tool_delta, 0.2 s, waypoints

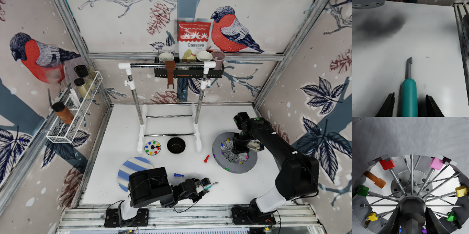R 341 763 395, -1 100 2, -14 2 -99, 32. L 172 876 229, 84 47 29, 32 1 -95, 39. Camera 894, 1 77 63, 100 -1 0

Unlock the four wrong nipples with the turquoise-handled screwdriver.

R500500500500500500468 L496500504501500499499
